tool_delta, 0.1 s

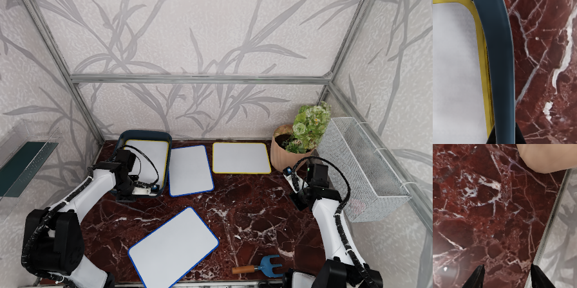R 341 737 429, 14 85 51, 83 -38 40, 44. L -318 781 449, -3 97 23, 1 23 -97, 7. Camera 888, 2 73 69, 100 -2 0

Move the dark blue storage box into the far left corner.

R500500500500500500501 L489464511504514503493
